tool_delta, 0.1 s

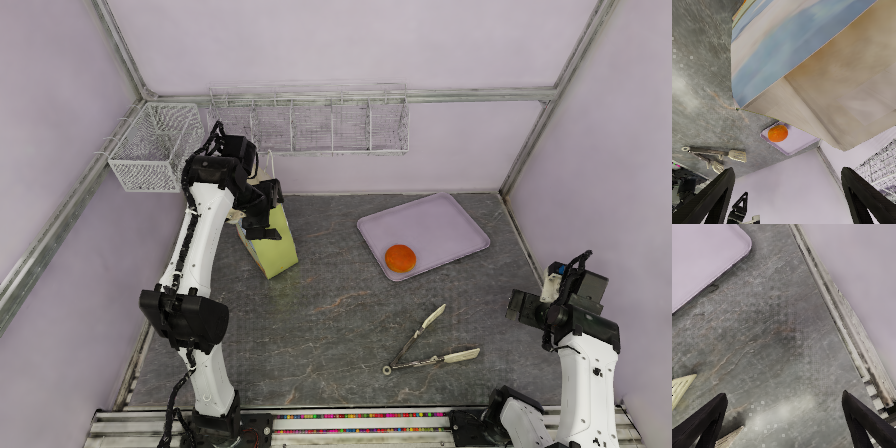R 463 730 341, 21 83 53, 93 0 -36, 96. L -144 600 517, 36 88 31, 1 -34 94, 92. Camera 881, 0 77 64, 100 0 0

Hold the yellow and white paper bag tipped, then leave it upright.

R500500500 L506505495501496488501
